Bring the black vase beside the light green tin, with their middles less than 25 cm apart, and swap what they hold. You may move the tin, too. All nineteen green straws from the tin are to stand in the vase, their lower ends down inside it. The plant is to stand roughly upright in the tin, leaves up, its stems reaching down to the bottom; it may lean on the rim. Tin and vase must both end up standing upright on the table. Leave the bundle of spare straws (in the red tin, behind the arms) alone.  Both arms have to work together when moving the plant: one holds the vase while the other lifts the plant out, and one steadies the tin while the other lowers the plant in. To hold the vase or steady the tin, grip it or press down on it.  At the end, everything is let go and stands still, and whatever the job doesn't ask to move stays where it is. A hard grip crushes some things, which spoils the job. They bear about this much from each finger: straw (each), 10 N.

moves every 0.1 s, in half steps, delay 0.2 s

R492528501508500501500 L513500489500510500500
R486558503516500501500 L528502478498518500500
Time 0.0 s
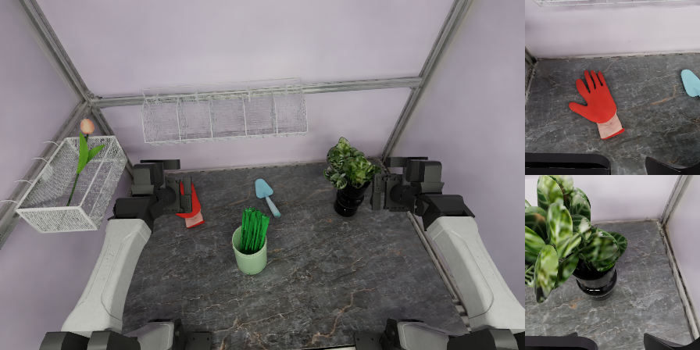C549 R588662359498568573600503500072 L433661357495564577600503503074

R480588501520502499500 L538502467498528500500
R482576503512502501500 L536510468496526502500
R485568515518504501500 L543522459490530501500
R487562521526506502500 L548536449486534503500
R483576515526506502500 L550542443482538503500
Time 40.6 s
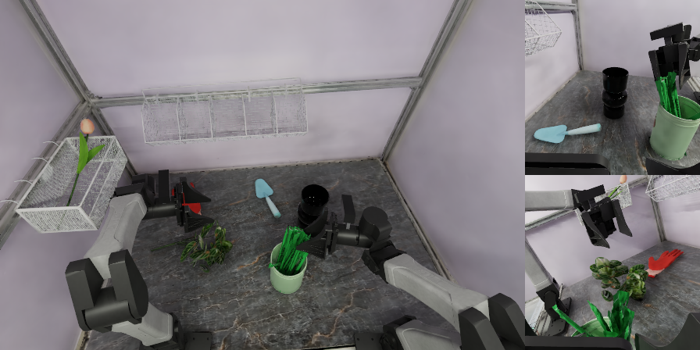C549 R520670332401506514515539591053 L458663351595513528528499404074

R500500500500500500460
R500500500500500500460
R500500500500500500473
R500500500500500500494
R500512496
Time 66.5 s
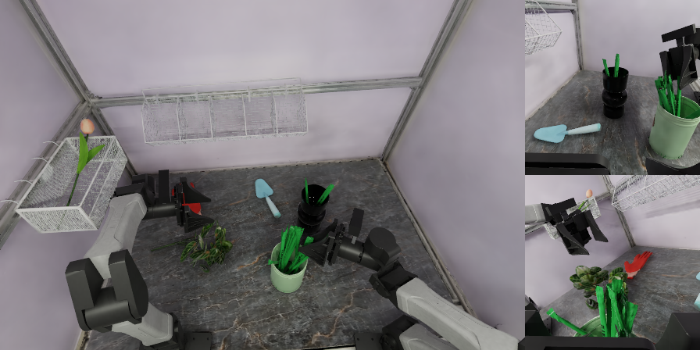C549 R522671329409506540538544581018 L458663351595513528528499404074

R500508498
R500508498
R498508498
R500508498
R500508500
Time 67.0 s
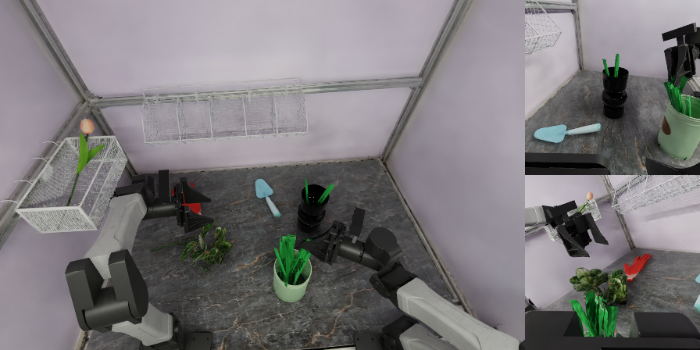C549 R522670330409505540538543581011 L458663351595513528528499404074

R500508498
R500508500
R500506500
R500506500
R500504500
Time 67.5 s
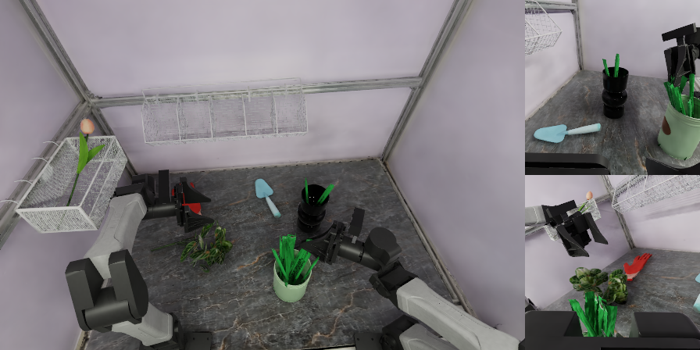C549 R522671330409505540539544581011 L458663351595513528528499404074

hold
hold
R500502498500500500508
R500502498500500500508
R500502500500500500494
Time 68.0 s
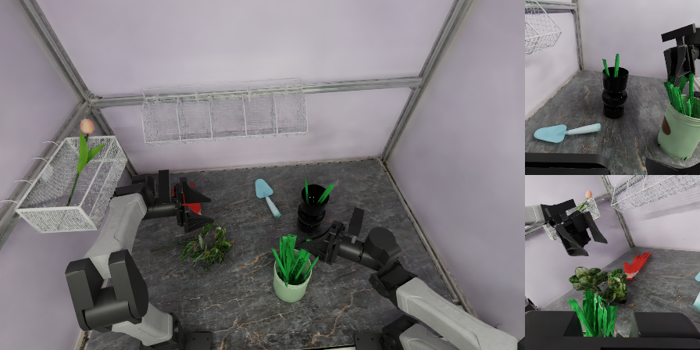C549 R522671330409506540539544581013 L458663351595513528528499404074

R500500500500500500489
hold
hold
hold
hold
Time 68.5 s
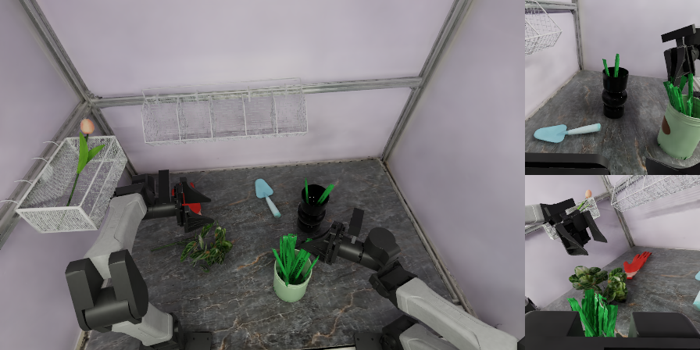C549 R522671330409506540539544581010 L458663351595513528528499404074

R506472506
R511446511
R519416517
R525386522506498500500
R527368520508496501500
R527368514506494498500
R523374512504494494500
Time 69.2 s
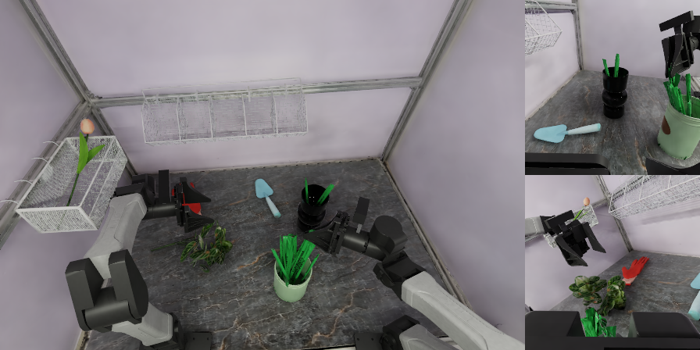C549 R525661334409506542540545580010 L458663351595513528528499404074

R517378511505494490500
R505384512505492484500
R499388516507492478500
R488392523512494475500
R482400527516494473500
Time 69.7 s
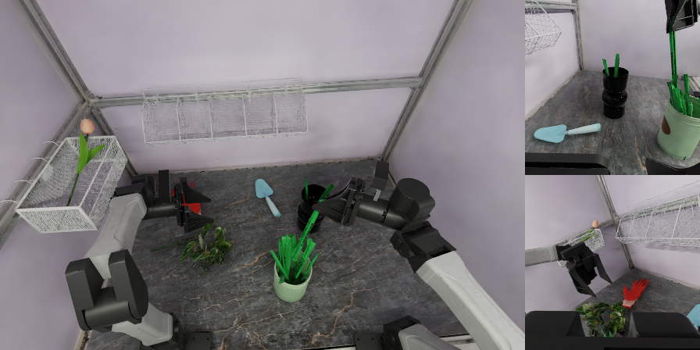C549 R527633339409505541540537584010 L458663351595513528528499404074

R471430536516496471500
R469458546516498471500
R471482548514500471500
R477494549512502475500
R483494539511504479500
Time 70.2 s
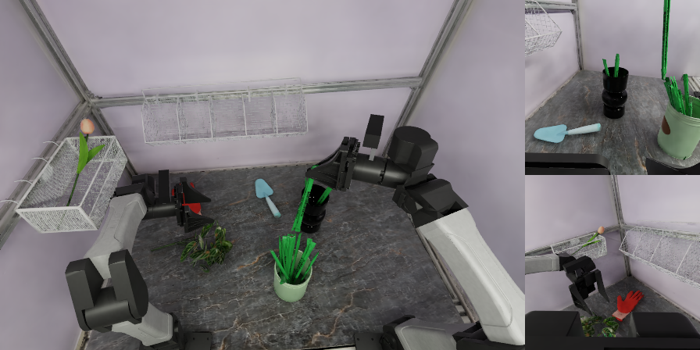C549 R520613349408514536538520590010 L458663351595513528528499404074

R488490531513504483500
R490486525513502487500
R493484522513502491500
R495486518511502493500
R495488516509502493500
